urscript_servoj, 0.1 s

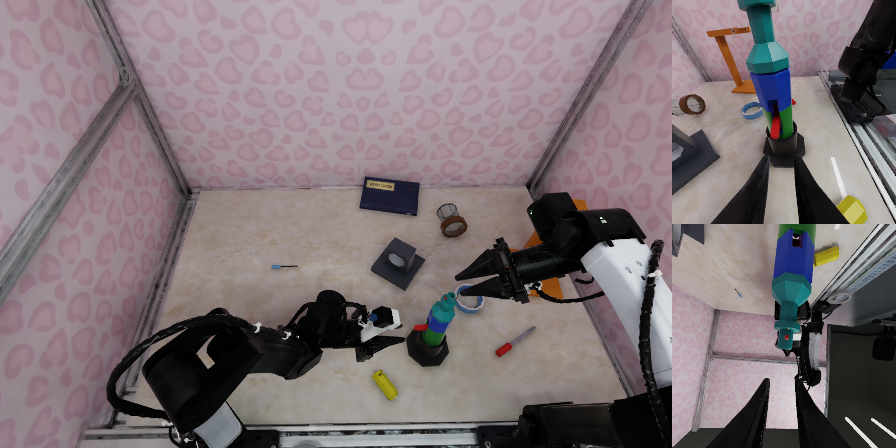R joints 4 78 83 -89 -58 89, 214 -149 299, -1 85 -53, -99 -7 -9, 26. L joints -46 93 28 46 36 18, 197 -47 122, 10 -96 -27, -99 -8 -9, 27. Camera -108 85 871, 63 -1 -78, -1 -100 0
servoj([0.0636, 1.3694, 1.4423, -1.5562, -1.0073, 1.5526]) # right
rq_move(183) # right
servoj([-0.8106, 1.6226, 0.4813, 0.8067, 0.6301, 0.3080]) # left
rq_move(182) # left

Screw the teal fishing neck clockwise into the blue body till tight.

servoj([0.0740, 1.3918, 1.4784, -1.5846, -0.9868, 1.4633]) # right
servoj([-0.7434, 1.7237, 0.5197, 0.9155, 0.7786, 0.2094]) # left
rq_move(184) # left
